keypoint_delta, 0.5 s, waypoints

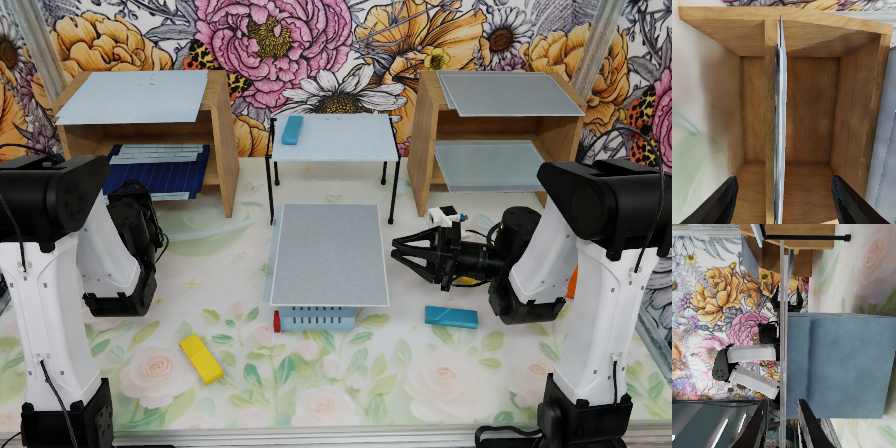R 114 533 545, -98 0 21, 0 100 0, 20. L -358 546 679, -30 4 95, -2 -100 3, 71. Camera 664, 1 66 75, 100 -2 0

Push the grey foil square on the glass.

R489499500501519507501480508 L500500500500504500500495500
